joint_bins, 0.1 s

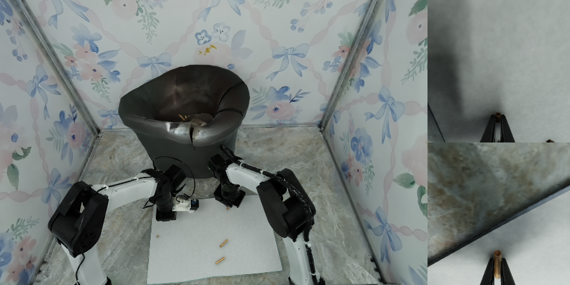R joints 34 118 83 -55 0 63, 316 -95 16, 0 0 -100, -49 -87 0, 6. L joints -32 107 68 -50 -1 53, 273 131 17, 0 0 -100, -100 -8 0, 5. Camera -115 -73 876, 66 3 -75, 0 -100 -4

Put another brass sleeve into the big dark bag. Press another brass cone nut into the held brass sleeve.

128 125 127 128 126 126 0 129 127 130 125 131 128 7
